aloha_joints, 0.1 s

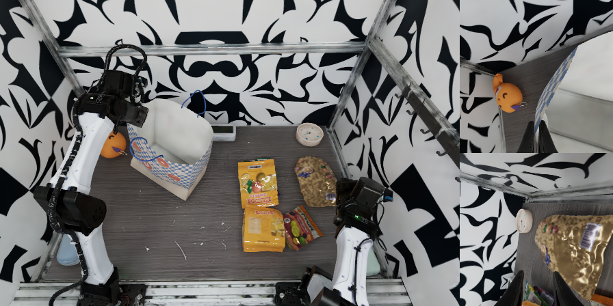R joints -31 53 36 -14 -12 64, 290 -440 194, 82 -27 -51, -56 -17 -81, 32. L joints -10 113 131 -64 -12 16, 503 254 319, 69 10 -72, -22 -91 -34, 4. Camera -122 -58 889, 62 -1 -78, -1 -100 0
[-0.182, 1.972, 2.279, -1.122, -0.211, 0.282, 0.04, -0.540, 0.929, 0.622, -0.239, -0.201, 1.111, 0.35]

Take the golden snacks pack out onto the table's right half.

[-0.128, 1.860, 2.075, -1.057, -0.131, 0.162, 0.00, -0.540, 0.929, 0.622, -0.239, -0.201, 1.111, 0.36]
